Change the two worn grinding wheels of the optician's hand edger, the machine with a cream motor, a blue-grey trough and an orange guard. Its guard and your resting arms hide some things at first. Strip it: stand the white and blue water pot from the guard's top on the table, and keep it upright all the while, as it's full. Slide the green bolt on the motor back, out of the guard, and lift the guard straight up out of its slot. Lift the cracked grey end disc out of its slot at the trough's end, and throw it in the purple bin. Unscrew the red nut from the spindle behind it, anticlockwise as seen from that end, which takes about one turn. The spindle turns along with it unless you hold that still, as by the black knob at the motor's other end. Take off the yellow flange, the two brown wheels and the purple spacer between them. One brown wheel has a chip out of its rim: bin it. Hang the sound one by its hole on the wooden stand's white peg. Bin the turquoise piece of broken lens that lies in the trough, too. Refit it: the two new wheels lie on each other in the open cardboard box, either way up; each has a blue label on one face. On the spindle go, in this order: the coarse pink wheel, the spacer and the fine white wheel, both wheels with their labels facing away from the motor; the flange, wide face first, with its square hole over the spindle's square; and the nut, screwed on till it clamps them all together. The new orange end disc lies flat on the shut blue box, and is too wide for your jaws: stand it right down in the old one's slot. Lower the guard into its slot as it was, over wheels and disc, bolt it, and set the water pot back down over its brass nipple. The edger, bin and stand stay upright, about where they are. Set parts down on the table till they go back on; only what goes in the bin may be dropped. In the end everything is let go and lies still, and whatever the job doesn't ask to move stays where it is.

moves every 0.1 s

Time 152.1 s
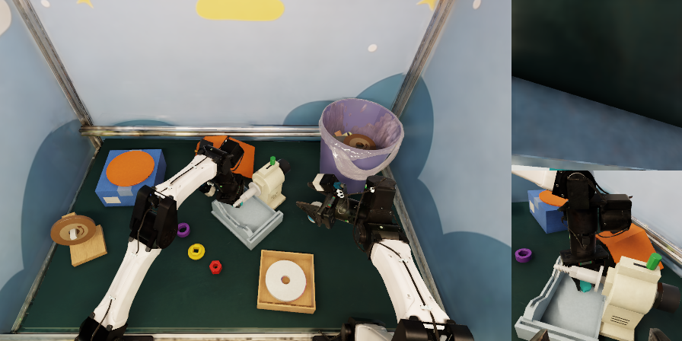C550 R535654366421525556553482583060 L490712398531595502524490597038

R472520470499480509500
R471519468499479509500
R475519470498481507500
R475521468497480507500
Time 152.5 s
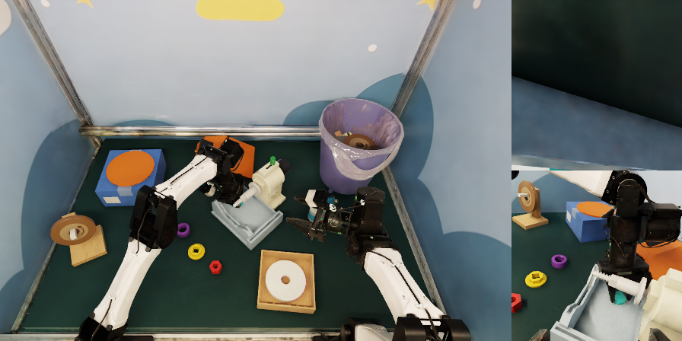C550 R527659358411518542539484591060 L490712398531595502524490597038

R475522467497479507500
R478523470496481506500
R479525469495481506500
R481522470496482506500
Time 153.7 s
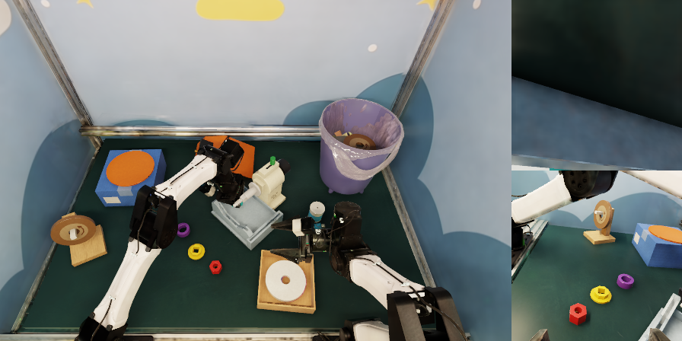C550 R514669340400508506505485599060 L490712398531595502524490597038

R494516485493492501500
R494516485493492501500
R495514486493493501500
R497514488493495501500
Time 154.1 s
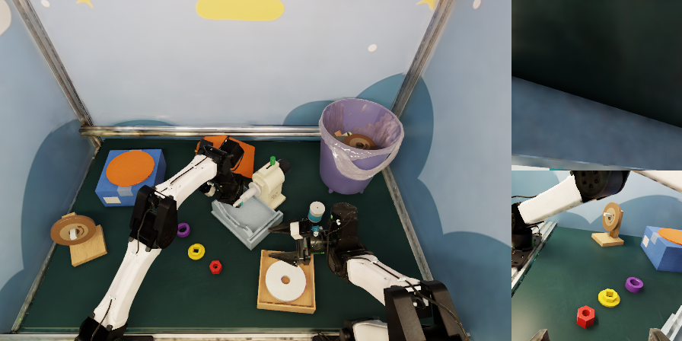C550 R512670339400507502501485599060 L490712398531595502524490597038

R498513489493496500500
R499512491493496500500
R499512492493496500500
R499512492492497500500
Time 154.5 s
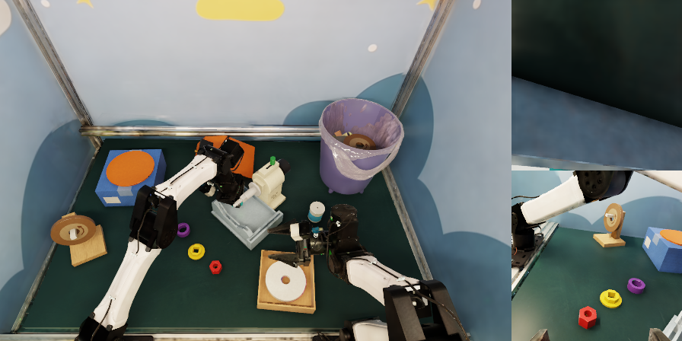C550 R512670338400506501500484599060 L490712398531595502524490597038

R499512492492497500500
R499510493494497500500
R499506495496498500500
R500503497
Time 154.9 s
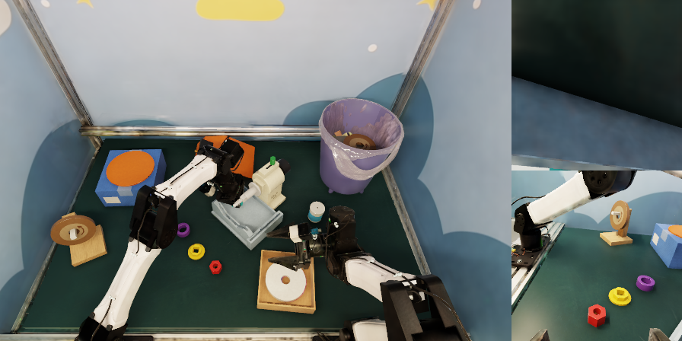C550 R512672336400506498497489599060 L490712398531595502524490597038

R500502498
hold
hold
hold
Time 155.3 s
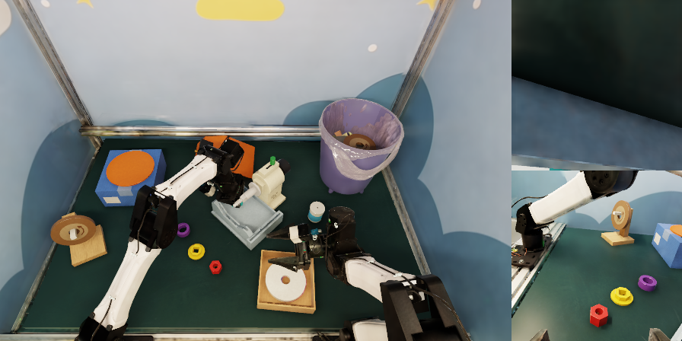C550 R512673336400506498497490599060 L490712398531595502524490597038

R485502500 L500500500500500500462
R471503499499501499500 L500499500500500500462
R459502501 L500500500500500500471
R457496509503505501500 L500500500500500500471
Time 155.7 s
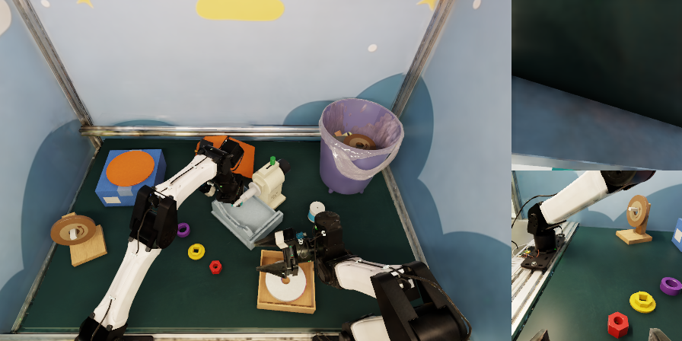C550 R502676332401508491490496599060 L490712398531595502524490597029

R471492515505507502500 L500500500500500500471
R486489518506508503500
R496485518507508503500
R498486516507506503500 L497495501
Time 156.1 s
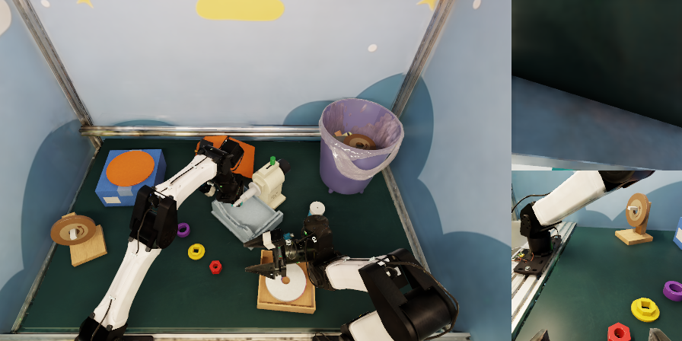C550 R497677332401509493492497600060 L490712398531595502524490597029

R499488514506505503500 L494490502500499500490
R499488513506505503500 L493484502
R499490510505504502500 L492479501501500500490
R500494507503503501500 L491473505504500499490
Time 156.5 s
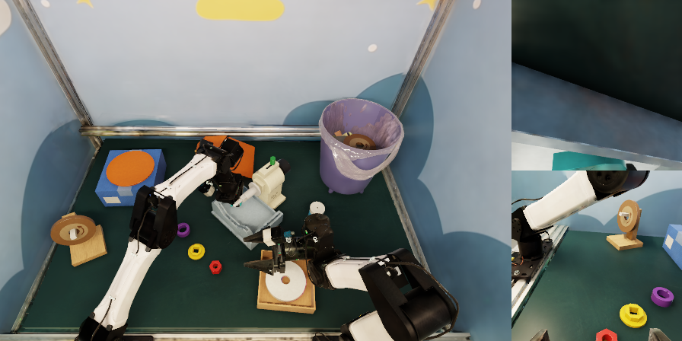C550 R496674335400507496496492600060 L489711397529596500524493597029

R500497504 L490469508505500498490
L490459513509500496490
L492450518512500494490
L491443519516500491490
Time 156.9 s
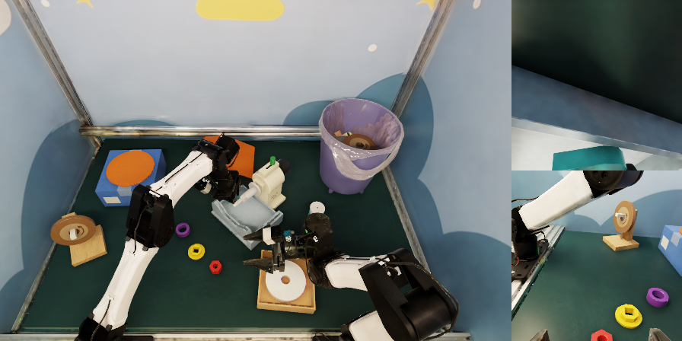C550 R496674335400507498497491600060 L486707399531595503522490597029

L491442519518500490490
L490444517520501489490
L493445518523501487490
L494448506521509487490
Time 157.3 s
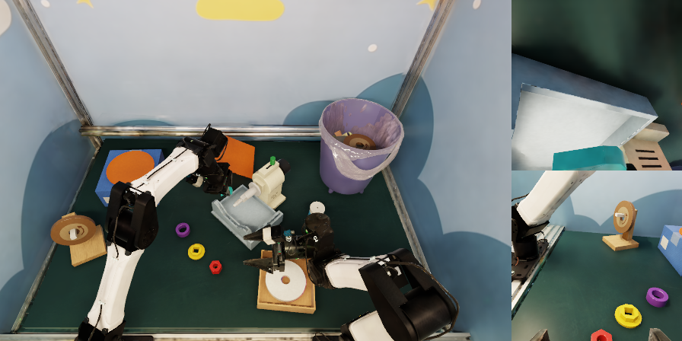C550 R496674335400507498497491600060 L481697399536592513520478596029

L494449496520517488490
L496450488520523489490
L496453480519526490490
L497458475518528490490
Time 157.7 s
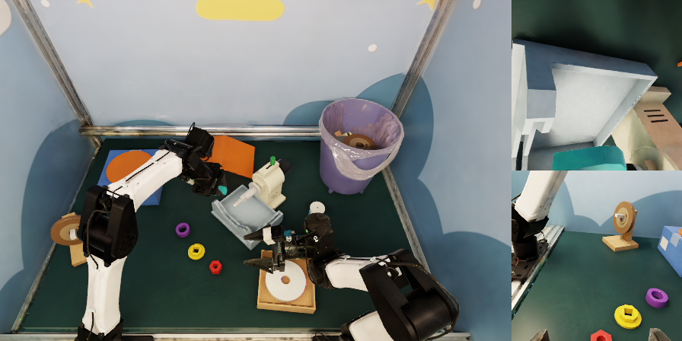C550 R496674335400507498497491600060 L478689392545588515535467588029

L499460473518529490490
L500465472519529490490
L501468471519529490490
L502470469519529489490
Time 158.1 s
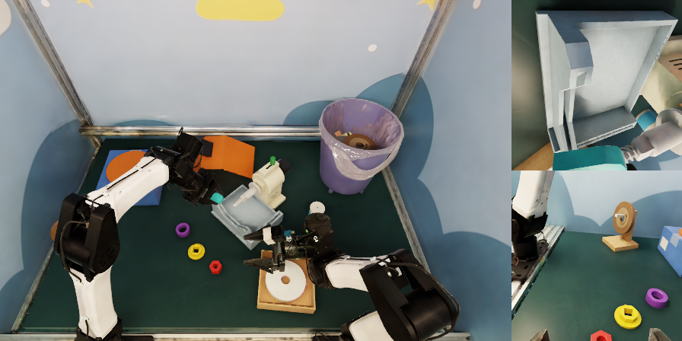C550 R496674335400507498497491600060 L476684381554584509553457573029

L503471469519528488490
L504474467520528488490
L505475465520528487490
L506476463520528487490
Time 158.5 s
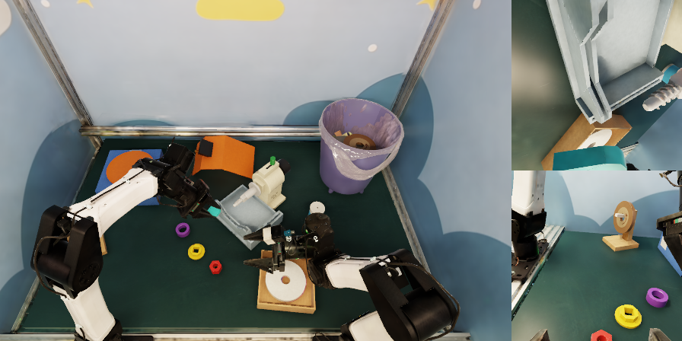C550 R496674335400507498497491600060 L475682368562579503565447554029

L508476462520528486490
L510476461521528486490
L512477460520529486490
L516478460520529486490
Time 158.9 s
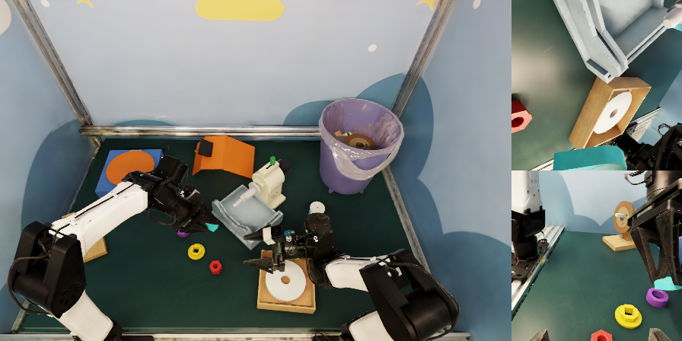C550 R496674335400507498497491600060 L475680355568573496571436531029

L519479459519529486490
L521481462518527486490
L521481468516524487490
L520481475515521488490
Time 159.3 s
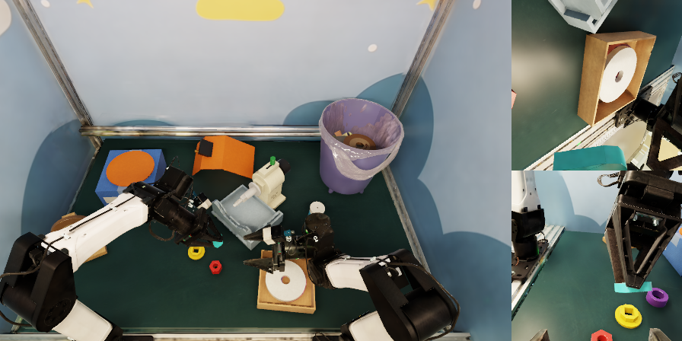C550 R496674335400507498497491600060 L479679343571569486570429507029

L515482485512515489490
L513483488511512490490
L512484489510511490490
L514484488510511490490
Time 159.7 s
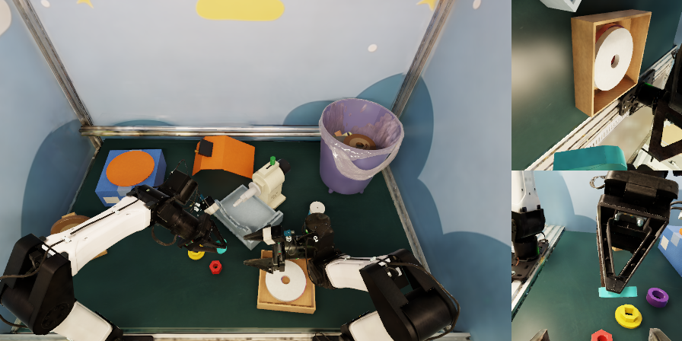C550 R496674335400507498497491600060 L481679339572567482568427498029

L513484489510510490490
L512484491510509491490
L512483493509508491490
L512483493509508491490
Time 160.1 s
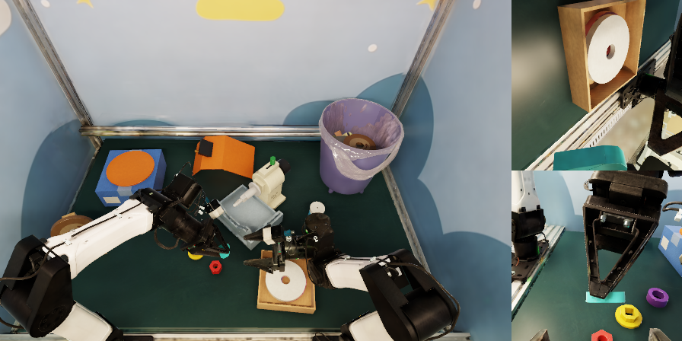C550 R496674335400507498497491600060 L484679335572566478566426491029

L512483493509508491490
L510484495508507491490
L508484497507505491490
L506484499507504492490
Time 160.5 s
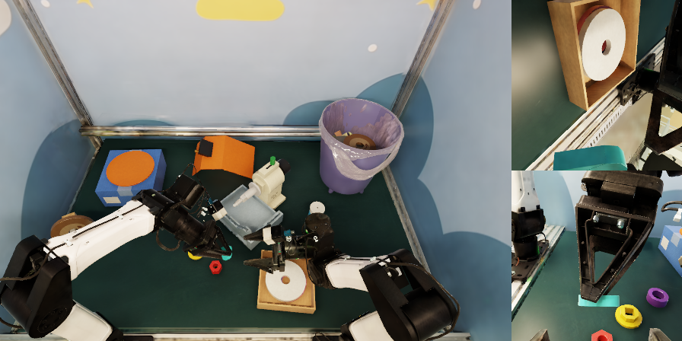C550 R496674335400507498497491600060 L485679334572566477565425488029

L506484499506504492490
L506484499506504492490
L506484499506504492490
L505486500506503494490
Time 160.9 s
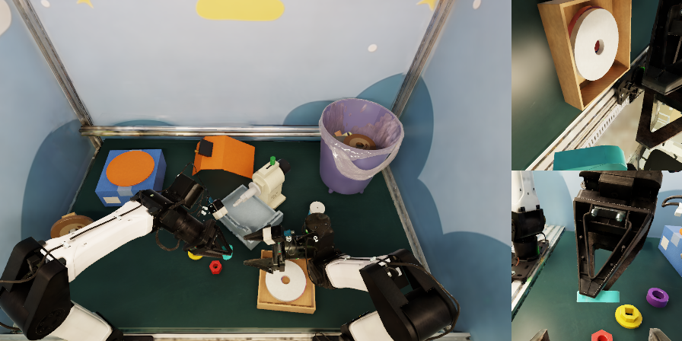C550 R496674335400507498497491600060 L486676334574564478562423484029

L504491500504502496490
L503496500502501498490
L502499501
hold
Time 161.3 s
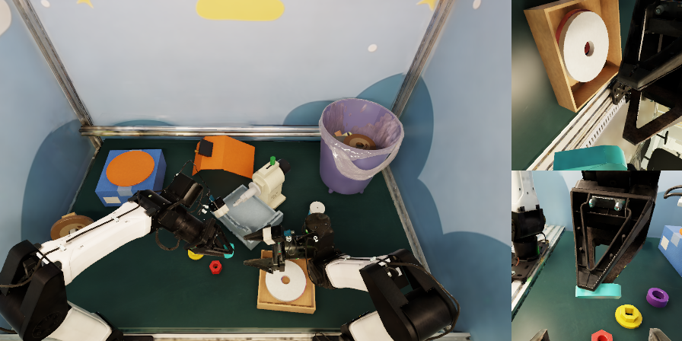C550 R496674335400507498497491600060 L487675334575562478559421481029

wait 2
R491499500
R484498500
R480497501
R484500502
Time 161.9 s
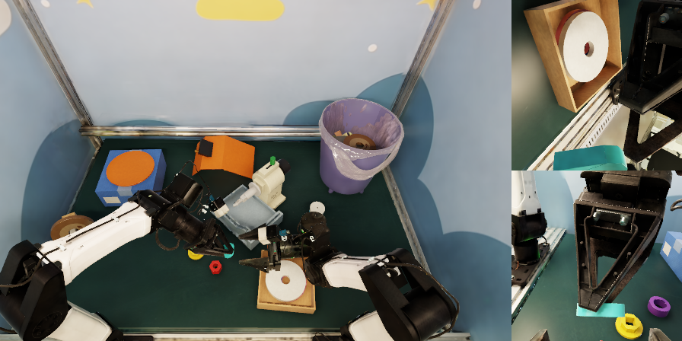C550 R493672335400506496496489599060 L487675334576562478559421481029

R487504504498503499500
R488506504497503499500
R487505502498502500500
R487505503
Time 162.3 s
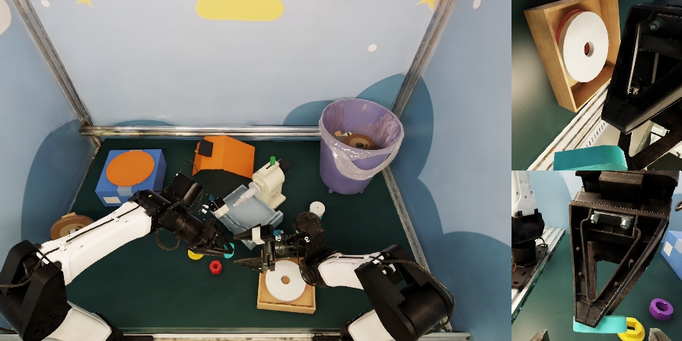C550 R490673335400507497496490599060 L487675334576562478559421481029

R490503503
R490502503
R490502502
R489503502
